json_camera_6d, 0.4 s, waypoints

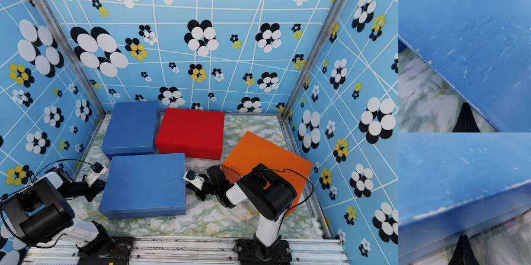R -49 248 876, -83 10 55, 32 -73 60, 0. L -408 235 843, 57 10 81, 70 45 -55, 0. Camera 873, -1 -64 -77
{"right": {"position": [-0.049, 0.248, 0.876], "rotation": [-0.463, -0.674, -0.576, 0.318, -0.732, 0.602], "gripper": 0.000}, "left": {"position": [-0.408, 0.235, 0.843], "rotation": [0.426, -0.885, -0.187, 0.699, 0.453, -0.552], "gripper": 0.000}}

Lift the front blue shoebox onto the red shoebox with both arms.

{"right": {"position": [-0.006, 0.259, 0.854], "rotation": [-0.444, -0.656, -0.610, 0.245, -0.744, 0.621], "gripper": 0.000}, "left": {"position": [-0.344, 0.248, 0.862], "rotation": [0.201, -0.906, -0.372, 0.594, 0.415, -0.689], "gripper": 0.000}}
